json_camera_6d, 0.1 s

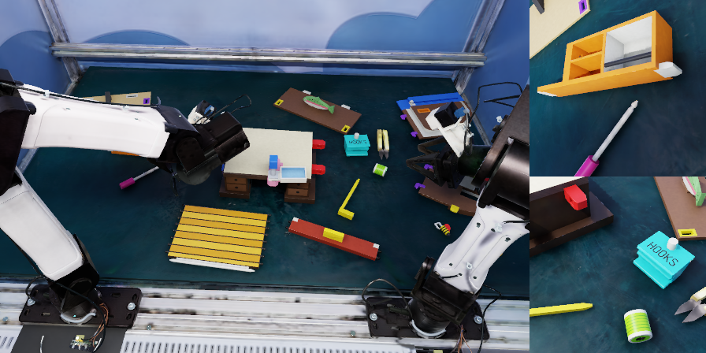R 315 -41 804, -67 -12 74, 64 -60 48, 46. L -189 -47 806, -39 -16 90, 78 46 42, 37. Camera 686, 0 -68 -74
{"right": {"position": [0.315, -0.041, 0.804], "rotation": [-0.386, -0.791, -0.475, 0.638, -0.601, 0.482], "gripper": 0.046}, "left": {"position": [-0.189, -0.047, 0.806], "rotation": [0.484, -0.873, 0.056, 0.781, 0.460, 0.422], "gripper": 0.037}}

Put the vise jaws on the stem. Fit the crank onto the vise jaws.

{"right": {"position": [0.336, -0.023, 0.804], "rotation": [-0.416, -0.805, -0.422, 0.703, -0.580, 0.413], "gripper": 0.047}, "left": {"position": [-0.226, -0.039, 0.819], "rotation": [0.543, -0.804, 0.242, 0.712, 0.594, 0.374], "gripper": 0.037}}
